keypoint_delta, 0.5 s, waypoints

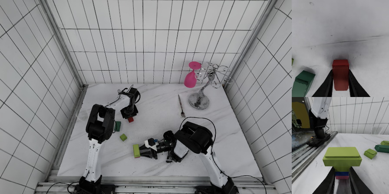R -34 853 315, -98 10 -18, -18 1 98, 31. L -113 874 564, -6 99 15, 92 0 40, 31. Camera 893, 0 76 64, 100 0 0

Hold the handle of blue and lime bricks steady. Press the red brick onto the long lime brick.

R500500501494500528505499468 L501467499471499489528499514
